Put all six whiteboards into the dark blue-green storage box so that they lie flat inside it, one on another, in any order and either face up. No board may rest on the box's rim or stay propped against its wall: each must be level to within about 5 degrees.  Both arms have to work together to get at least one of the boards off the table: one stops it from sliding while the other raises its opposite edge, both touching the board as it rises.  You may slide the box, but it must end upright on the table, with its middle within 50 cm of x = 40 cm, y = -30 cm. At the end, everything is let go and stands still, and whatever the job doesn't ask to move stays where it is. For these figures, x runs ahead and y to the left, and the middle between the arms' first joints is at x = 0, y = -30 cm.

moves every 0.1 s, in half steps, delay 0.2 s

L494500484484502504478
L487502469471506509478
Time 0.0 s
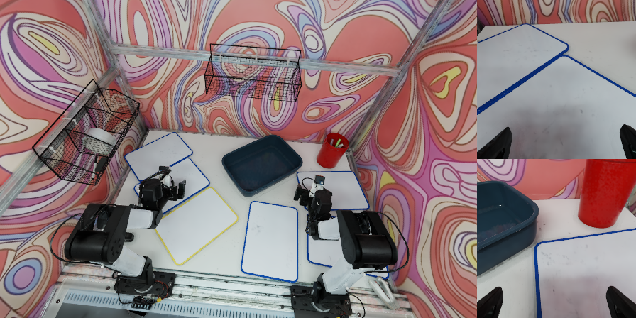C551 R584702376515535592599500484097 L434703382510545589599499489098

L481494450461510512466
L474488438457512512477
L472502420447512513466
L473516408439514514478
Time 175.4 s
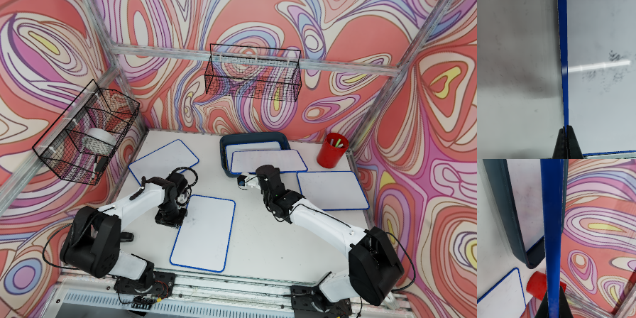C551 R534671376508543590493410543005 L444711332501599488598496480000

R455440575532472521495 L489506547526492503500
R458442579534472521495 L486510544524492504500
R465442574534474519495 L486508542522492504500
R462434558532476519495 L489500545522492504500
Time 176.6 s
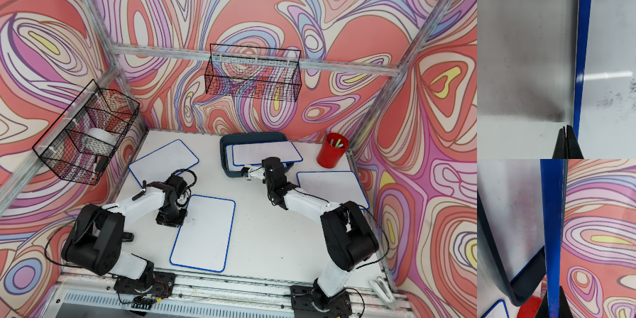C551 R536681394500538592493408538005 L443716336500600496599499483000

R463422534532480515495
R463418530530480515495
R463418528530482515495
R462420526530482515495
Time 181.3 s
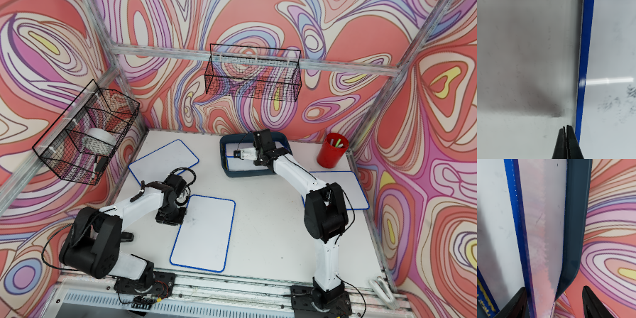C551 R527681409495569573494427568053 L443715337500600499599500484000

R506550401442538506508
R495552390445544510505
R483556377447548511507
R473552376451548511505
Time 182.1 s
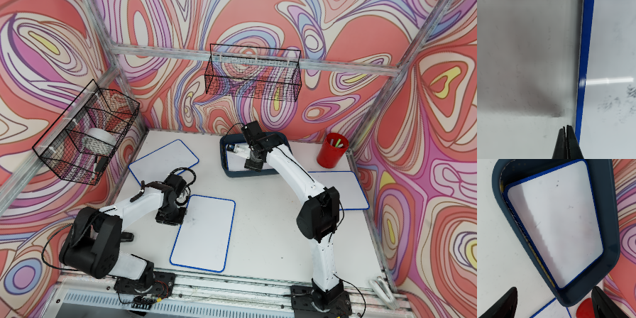C551 R520677392500586551529451582071 L443715337500600499599500484000

R486546383463554508507
R488546381463554508505
R488548379463554508507
R488544379463554510505
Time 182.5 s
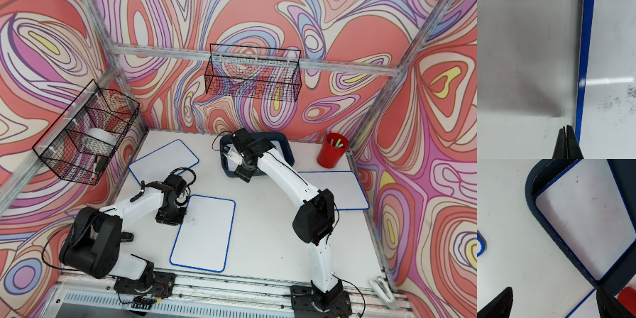C551 R513680381501591542553464577080 L443715337500600499599500484000

R488536381463554512507
R488530381465554512500
R488528381467554511500
R488528381467554511500
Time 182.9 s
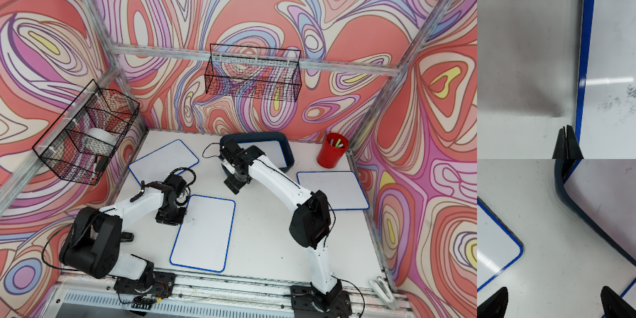C551 R507687369501595532573477565088 L443715337500600499599500484000

R486530383467554511500
R486530387467554511500
R485530391469554511500
R485530393469554511500
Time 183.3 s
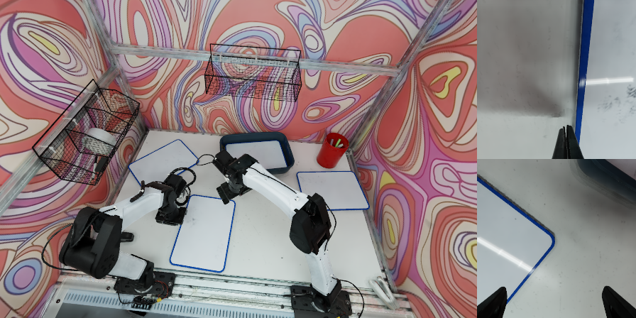C551 R501691357498598522588491547089 L443715337500600499599500484000

R483532395471554511500
R483532395471554511500
R484536399471554511500
R486538403471552511500
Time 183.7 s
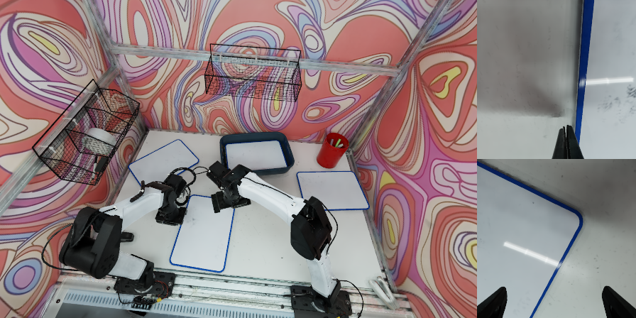C551 R495696346492599514597504525089 L443715337500600499599500484000

R498526426477540506500
R504528437476540504500
R506530445477540506500
R513524450480532502500
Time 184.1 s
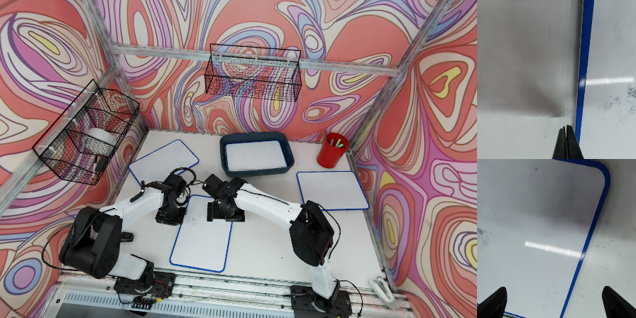C551 R490702336486599507599514503089 L443715337500600499599500484000

R517530454482520498500
R518528462487510493500
R522530464489504491500
R526530463489502489500
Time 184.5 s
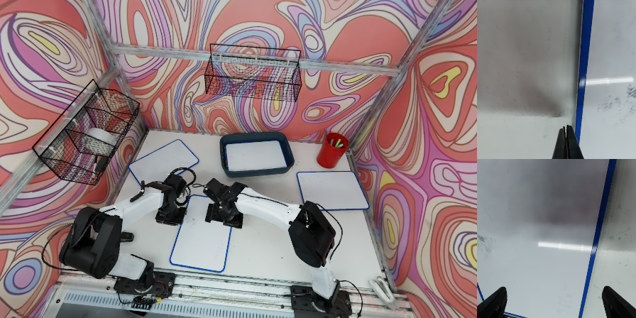C551 R488706334480598505597520487089 L443715337500600499599500484000

R528530463489500487500
R528530463489500487500
R530530463488500485500
R530534461486498485500
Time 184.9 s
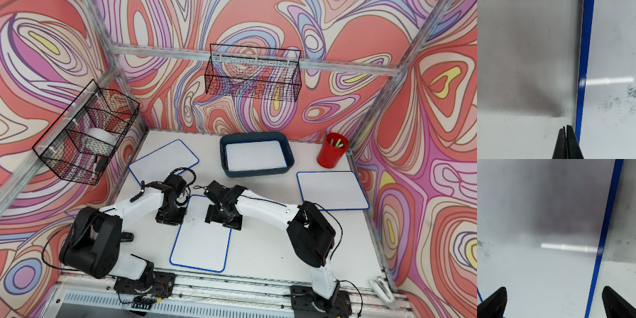C551 R487709335478597506596523486089 L443715337500600499599500484000

R532534461486498483500
R532532461486498483500
R534528460486498481500
R534528458486498481500
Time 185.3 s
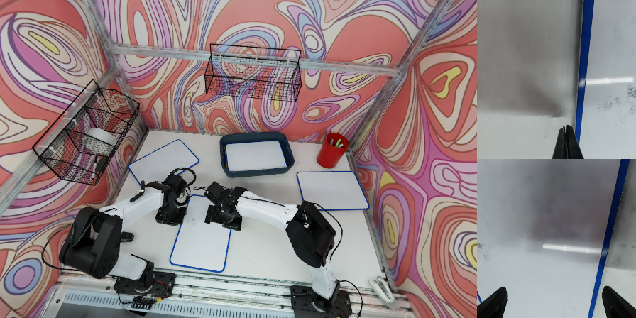C551 R487710335477597507596524486089 L443715337500600499599500484000

R536528458484498482500
R536528458484498482500
R534524462486500481500
R529518471488500485500
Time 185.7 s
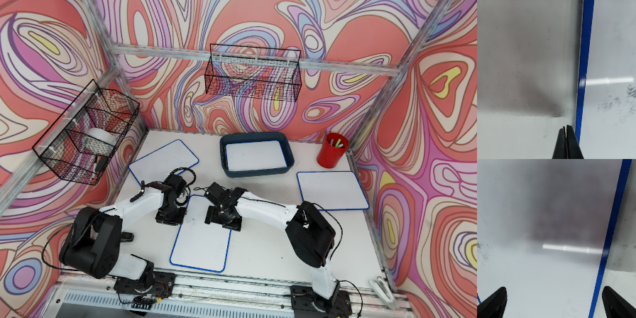C551 R487711334477597506596524486089 L443715337500600499599500484000

R524514479491500489500
R517510488493500491500
R512506495495500494500
R504504500
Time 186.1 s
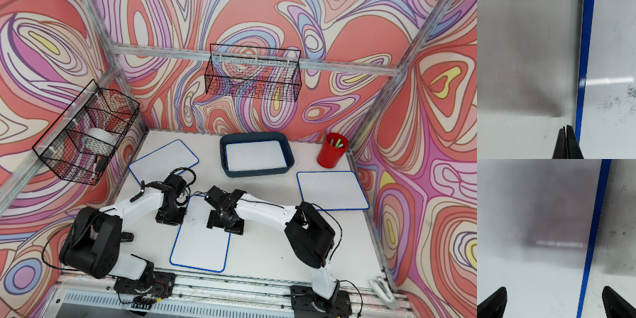C551 R490713330483598502597517486089 L443715337500600499599500484000

hold
R496498504
R496498504
R496496504
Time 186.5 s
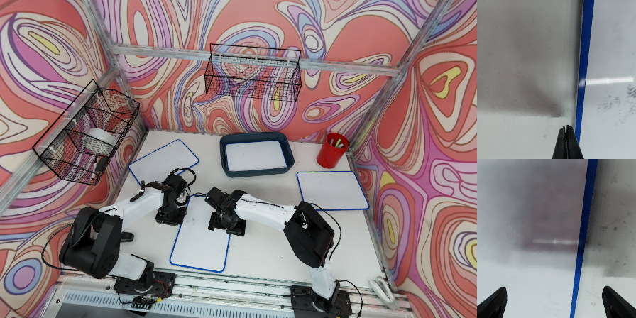C551 R492714329485599500598515485089 L443715337500600499599500484000

R496496504
R494496505
R496496504
R494496505
R496498502
R496498502
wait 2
R498506502 L500504500
R498514502 L500510500
R498520502 L500516500
R500522500 L500520500
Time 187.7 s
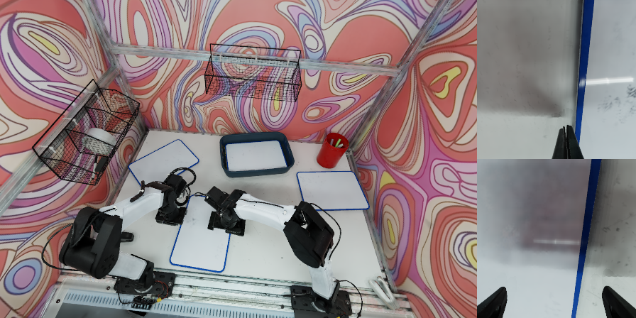C551 R491714330484599500598516485089 L443715337499600499599500484000

R504526498 L500522500
R508528495 L500520502
R509530493 L500518502
R509530493 L500516502
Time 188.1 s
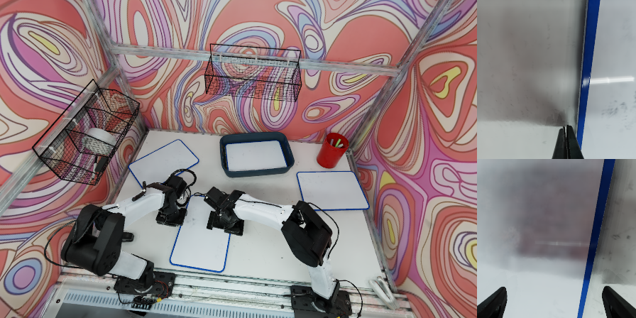C551 R490715330483599501598517486089 L443718337499600498599500484000

R509526493 L500512502
R509524493 L500510502
R507522491 L504504502
R505522491 L510502499
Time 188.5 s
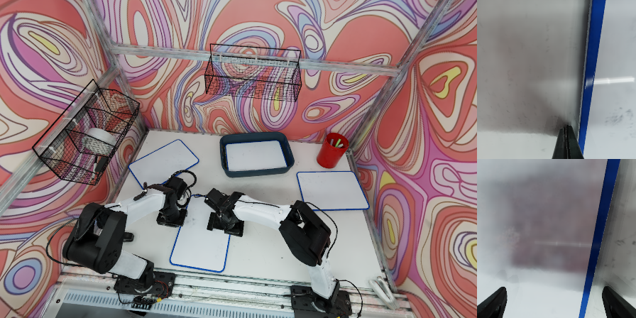C551 R490717330483599501598517486089 L443719337499600499599500484000

R507522493 L520500496
R507522493 L528500495
R508522495 L534500497
R507522493 L536500498
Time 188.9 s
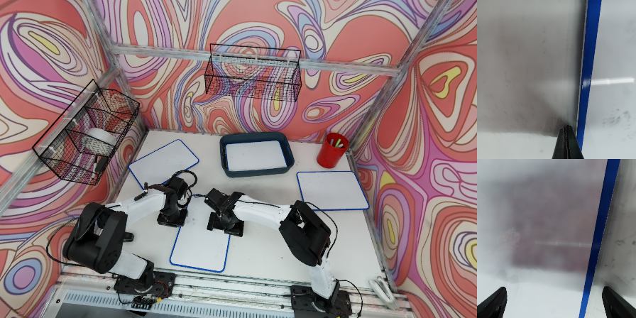C551 R490717330483599501598517486089 L444719337499600499599501484000

R507522493 L538500500
R508522495 L538500500
R507522493 L534500501
R502518496500498500500 L530500501499498494500
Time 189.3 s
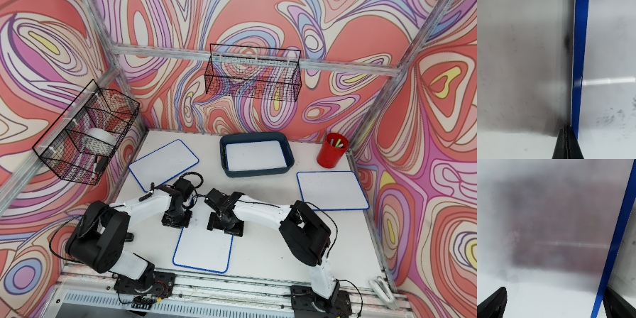C551 R490717330483599501598517486089 L447719336497600499599503484000

R498514496500498504500 L530498499499500492500
R498516496 L530498499499500490500
R492512497501500506500 L532498499499500490500
R488510497501500508500 L532498499499502488500
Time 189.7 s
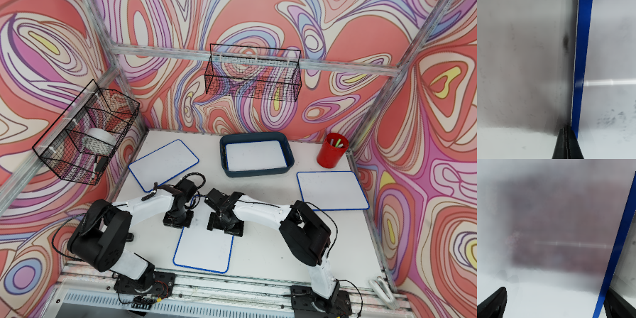C551 R490717330483599501598517486089 L448719336494600499599506485000

R488510499501500508500 L532498499499502488500
R488510499501500508500 L534498499499502486500
R488510499501500508500 L534498499499502486500
R488510499501500508500 L532498501499502486500
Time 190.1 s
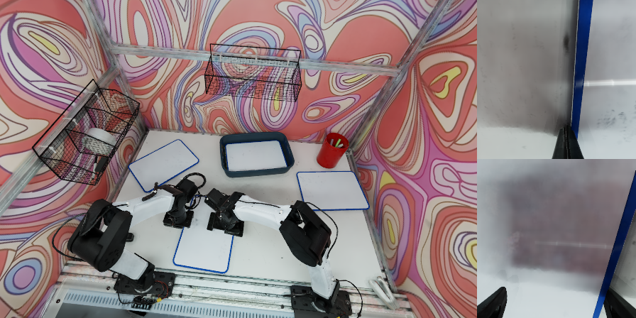C551 R490717330483599501597517486090 L448719336493600499599507485000

R488510499501500508500 L532498501499502486500
R488510499501500508500 L532498501499502486500
R488510499501500508500 L532498501501502486500
R488510499501500508500 L532498501501502486500
R488510499501498508500 L530498501501502486500
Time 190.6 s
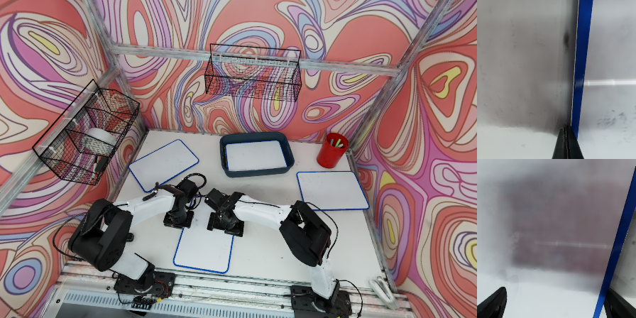C551 R490717330483599501597517486090 L448719336492600499599507486000

R488510499501500508500 L530498503501502486500
R488510499501500508500 L530498503500504484500
R488510499501500508500 L530498503500504484500
R488510499501498508500 L530498503500504484500
R488510499501500508500 L530498503500504484500
R472504503504498518500 L530496499500504484500
R459498508505498526500 L530496497501502486500
R457492508505498534500 L530496497501502486500
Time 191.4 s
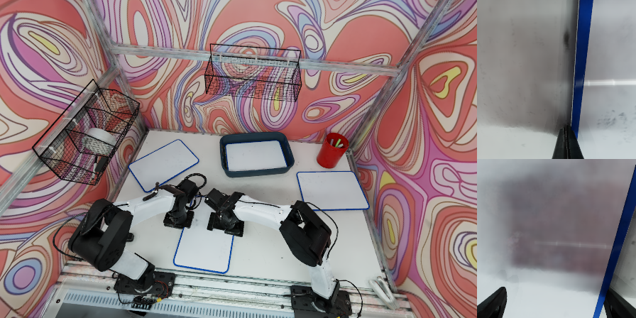C551 R490717330483599502597517486090 L448719336492600499599508486000

R457488508506498538500 L532496497501502486500
R456482506506498544500 L530496497501502486500
R456478506505496546500 L530496497500502484500
R456472506505496548500 L528498499500504484500
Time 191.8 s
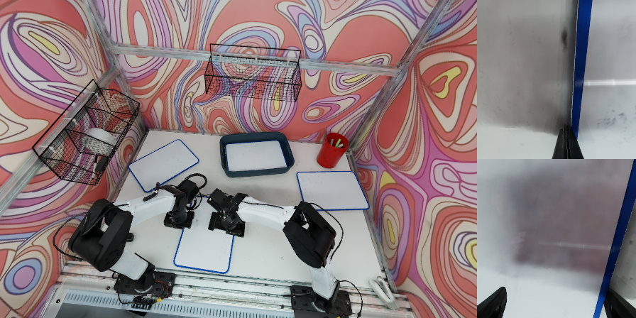C551 R490717330478598503596522485090 L448719335492600499599508486000

R456466506505494548500 L528498499501504486500
R460458504507494548500 L528500499501502486500
R462452504507492550500 L528500499501502486500
R462442502509492549500 L526502499501502486500
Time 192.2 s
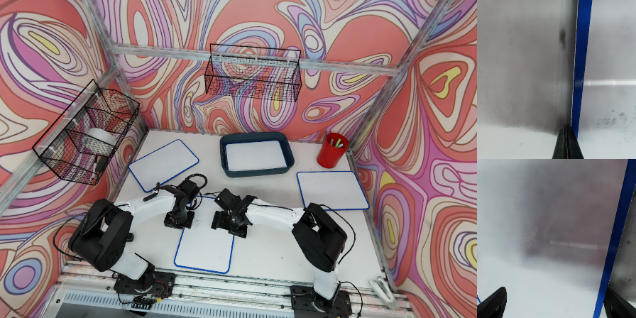C551 R491715330465594504592535483090 L448719335492600499599508486000

R462434502509492551500 L524502500501502486500
R462426502511492551500 L520502500501502486500
R462416504511492551500 L516504500501502488500
R458404506513492553500 L512504503501502490500
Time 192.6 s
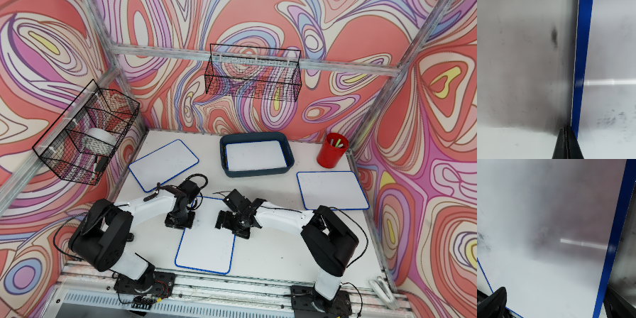C551 R493714330456590505588544483090 L449719335494600499599506485000

R455394511516492557500 L504504504501502494500
R455388515518492558495 L500504502
R455388517520492560495 L496504502
R457392514520494556493 L492504503
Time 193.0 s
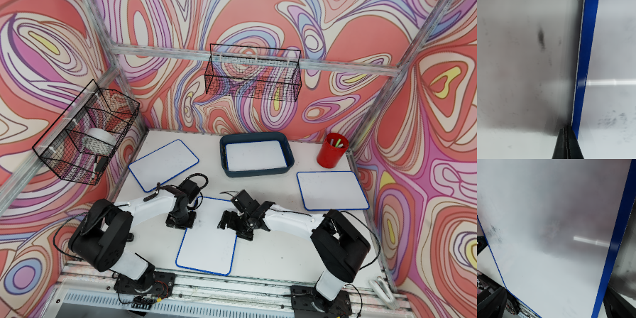C551 R495711328447585504583553482089 L451719335497600498599503485000

R457396514520494554500 L490504503
R445388516519494552489 L488504503
R435382517521492550491 L486506503
R423378518521490546485 L486506503
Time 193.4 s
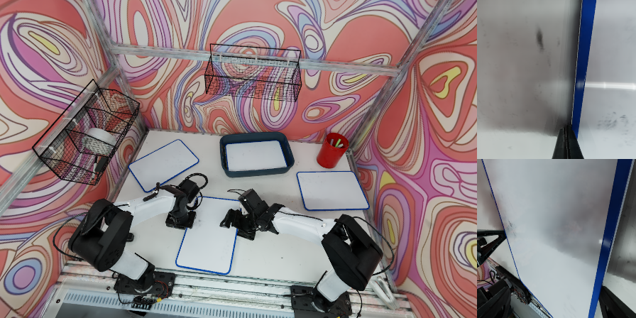C551 R496706328438578506576562481081 L451719335498600498599502484000

R413374519523490546489 L488506503
R415378519523488544494 L488506501
R423388518522490540500 L488506501
R441412514517492530489 L486506501
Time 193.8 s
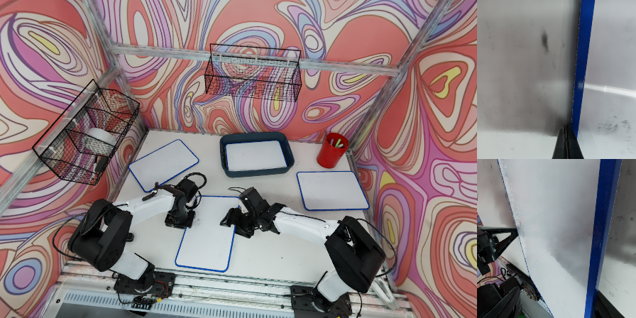C551 R492702329433574507572567481065 L451719335499600498599501484000

R453430509512496523489 L484506500
R454438507512496519494 L484506500
R460446506510496517500 L486506499
R465458508509496513488 L486506499
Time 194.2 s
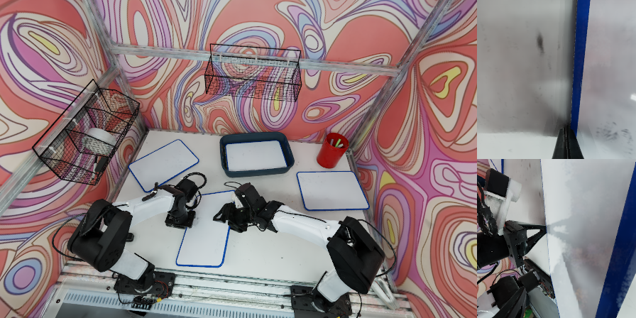C551 R486694331426567509566574486054 L451719336500600498599499484000

R469466507509498511488 L486506499
R475474507509498511477 L486504499
R481478506509498511483 L486504499
R484476506509498511491 L486504499
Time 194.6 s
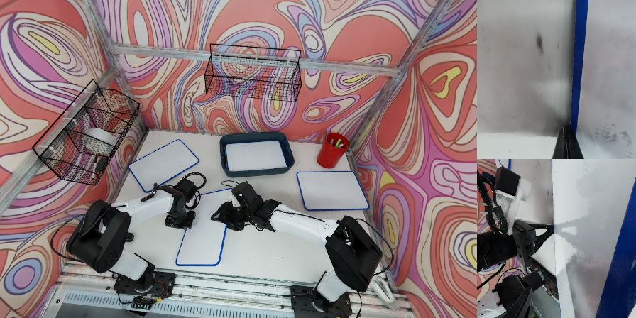C551 R483693331425566508565575487039 L451719336501600499599498484000

R484478504507498509500 L486504499501498506500
R486478503507498509500 L486504499501498506500
R486478501507498509500 L486504499501498506500
R486480501507498509500 L486504499501498506500
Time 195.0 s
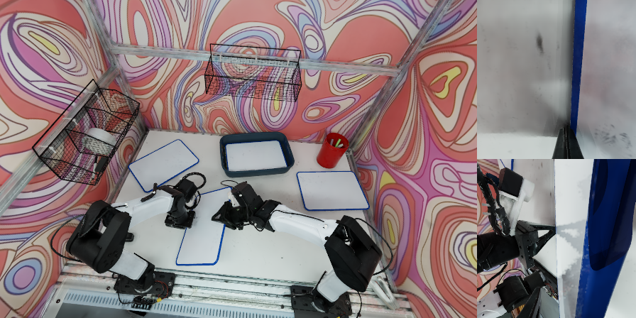C551 R482692331425565509564576487026 L451719336502600499599498484000

R486480501507498509500 L486504499501498506500
R488482501505498508500 L486504499501498506500
R492486501505498506500 L486504499501498506500
R496490498 L486504499501500508500
R498492498 L486504499501500508500
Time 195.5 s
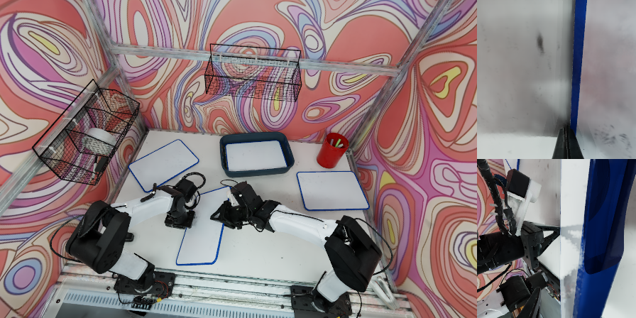C551 R481691332423563510562578489026 L451719336502600499599498484000

R500492498 L486504499501500508500
R500494498 L486504499501500508500
R502496498 L486504499501500508500
R502496498 L486504499501500508500
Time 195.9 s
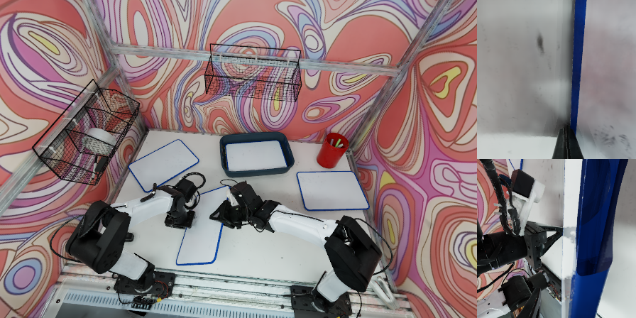C551 R481690332422562511561578490026 L451719336502600499599498484000

R502496498 L486504499501500508500
R502496498 L486504499501498508500
R502496498 L486504499501498508500
R502496498 L486504499501498508500
R502496498 L486504499501500508500
R502496498 L486504499501500508500
L486504499501498508500
L486504499501500508500
L486504499501500508500
L486504499501498508500
L486504499501498508500
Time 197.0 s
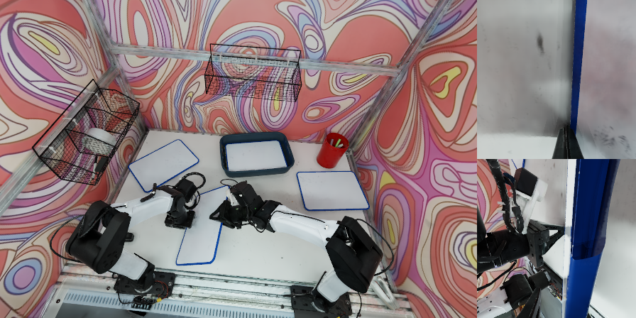C551 R480690332422562510561579490026 L451719336502600499599498484000

R506510499500500498481 L492504497501500508500
R512518499500500498481 L496502496501500508500
R512514499500500500483 L488500499501498508500
R506502503500500502493 L482498500501498506500
R501478506503500508495 L466492501499498506500
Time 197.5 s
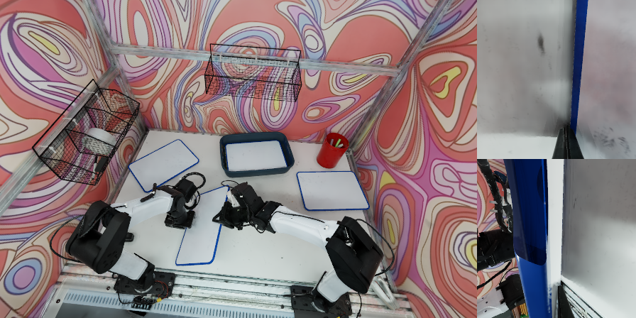C551 R482692331423563510562577489006 L451719336502600499599498484000

R503462506503500514495 L454486503499498506500
R505436506504500522495 L438470504499500508500
R507414505505500528495 L434456503501502508500
R502396522509516525495 L439438510505496510500
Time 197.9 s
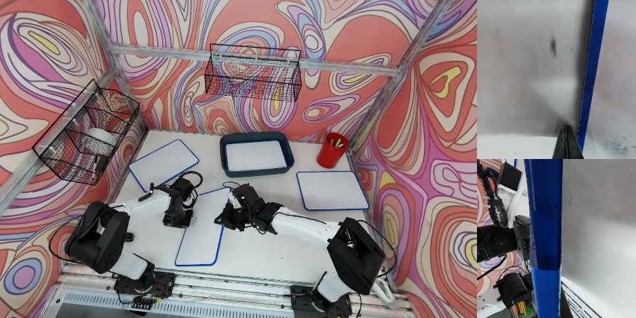C551 R484691329422562509561578490005 L447719337504600499599496486000

R499390534510532523495 L444428520509490511500
R502404554510540517495 L450426545511486513500
R504416576510544515495 L448430560514486515500
R503422588509542513495 L449436568512486515500
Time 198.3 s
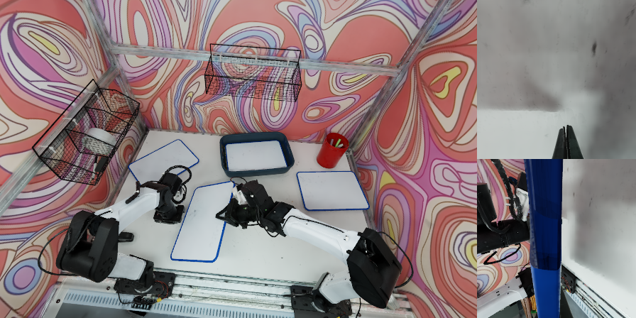C551 R485679330418555516554584489005 L441712340504600503599496490000

R508430600509542513495 L449450570508486515500
R517438607511544513495 L449460572506484516500
R524450612511544513495 L451466573506484516500
R528464612511544511495 L452468577508484515500
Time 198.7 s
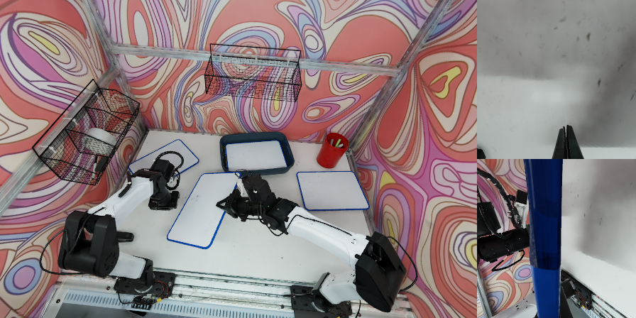C551 R487670340420551532548586483005 L436704353502599511600498499000

R528466614511544513495 L452470581510482515500
R528462614514544515495 L452472583509482513500
R532458613516544516495 L451476587511480513500
R536458613518544516495 L451478593511480513500
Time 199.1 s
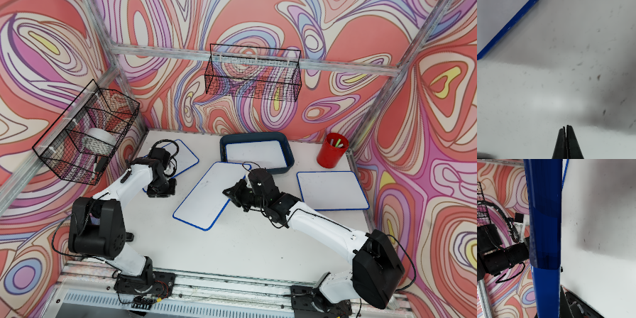C551 R491671350426550544544586476005 L432701364499599514600500505000

R540458613520544516495 L451480593512478515500
R543460610520544516495 L451484593514478515500
R547462608520544516495 L451486591513476513500
R551462605520544516495 L449488592513476513500
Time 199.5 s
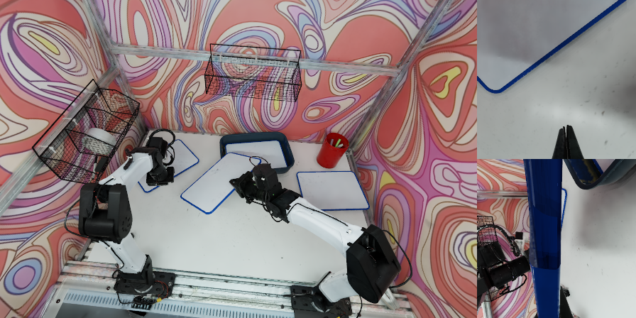C551 R498671361434548558538588471005 L428700378496598519599501512000

R557464603520544516495 L447490594513476513500
R561468600520544516495 L445494594513476513500
R562470598520544516495 L445496592513474513500
R566474596520544516495 L443498592513474513500
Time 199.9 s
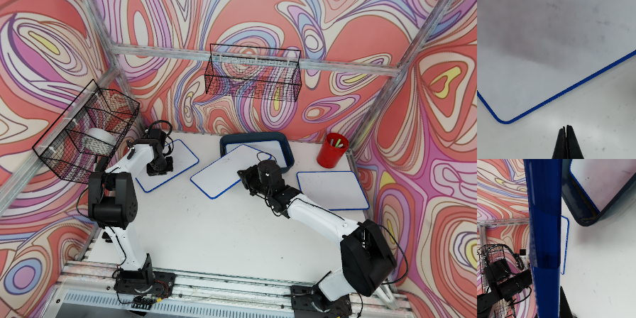C551 R505671372444544570531590469005 L423701392493597524598502519000

R570478591520544516495 L443500590513474513500
R573480587520544514495 L443502588515474513500
R579484586522548514495 L447500572511476513500
R583488586520550514495 L451498555509480511500
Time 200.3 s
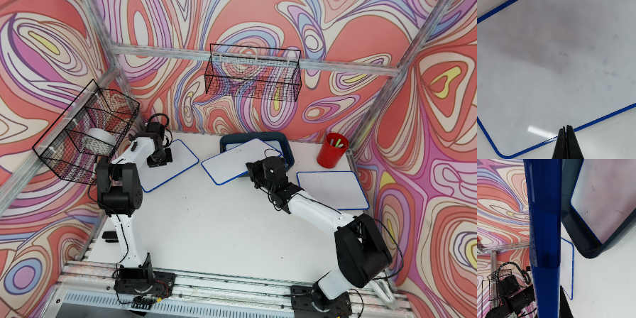C551 R514671383455539581523592468005 L418703406490595529596502528000

R572490575520546514495 L460494538507484511500
R566492572520550514495 L459492536507484511500
R559490570522554514495 L458496539507482511500
R546484558520544514495 L455498547507482511500
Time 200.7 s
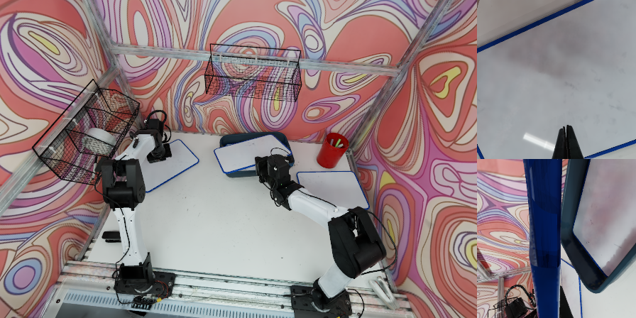C551 R523673391470534589515594469005 L415705413487594532594502533000

R535474545517532512495 L452502545507482511500
R524458534519522512495 L452502543507482511500
R517450532519516510495 L452502541507482511500
R515454531517514510495 L450502543507480511500
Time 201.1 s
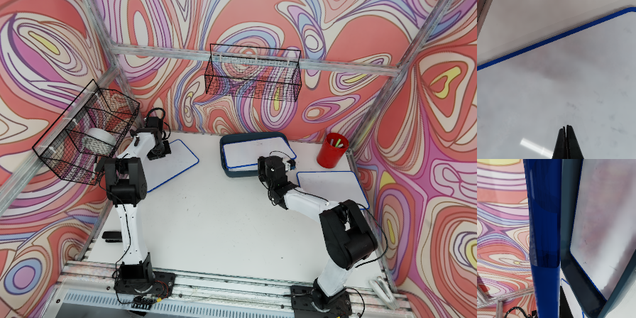C551 R528677396483534593509594468005 L412706420485593535593501537000

R513458529517512510495 L448502545507480511500
R510466523515510509495 L448502544507480509500
R510482515509508505495 L450504537505482510500
R509496509502506502495 L451504531505482510500
